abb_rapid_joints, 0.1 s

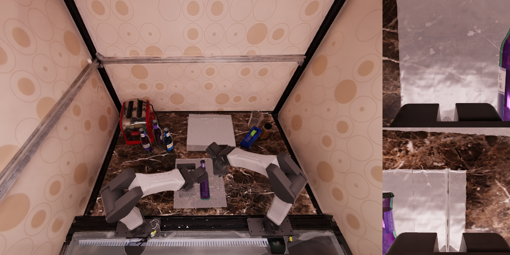R joints 41 103 64 -40 9 39, 240 -92 15, 24 1 -97, 2 -100 0, 3. L joints -59 92 51 -42 -13 -60, 135 79 15, 26 0 -97, 2 -100 0, 0. Camera -125 62 876, 64 -1 -77, -1 -100 0
T_ROB_R: MoveAbsJ [41.3,102.8,63.8,-39.9,8.8,39.3], vmax, fine, tool0;
T_ROB_R: g_MoveTo 3.2;
T_ROB_L: MoveAbsJ [-59.3,91.6,50.7,-41.7,-13.1,-59.8], vmax, fine, tool0;
T_ROB_L: g_MoveTo 0.0;

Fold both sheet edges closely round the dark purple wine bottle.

T_ROB_R: MoveAbsJ [42.3,103.9,64.2,-40.0,9.6,40.3], vmax, fine, tool0;
T_ROB_R: g_MoveTo 0.0;
T_ROB_L: MoveAbsJ [-59.3,89.6,50.9,-42.4,-12.8,-59.8], vmax, fine, tool0;
